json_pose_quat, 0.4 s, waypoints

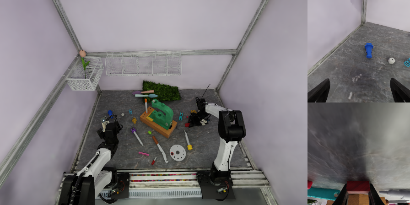R 366 -227 17, 0 39 -92, -100 -4 -1, 29. L 307 363 129, 79 44 -42, 49 -87 1, 91. Camera -113 59 888, 63 -1 -78, -2 -100 0
{"right": {"position": [0.366, -0.227, 0.017], "rotation": [0.143, -0.706, 0.680, 0.139], "gripper": 0.029}, "left": {"position": [0.307, 0.363, 0.129], "rotation": [0.134, -0.814, -0.216, -0.522], "gripper": 0.091}}

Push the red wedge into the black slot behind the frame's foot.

{"right": {"position": [0.362, -0.228, 0.040], "rotation": [0.140, -0.722, 0.665, 0.129], "gripper": 0.000}, "left": {"rotation": [0.135, -0.814, -0.216, -0.521]}}
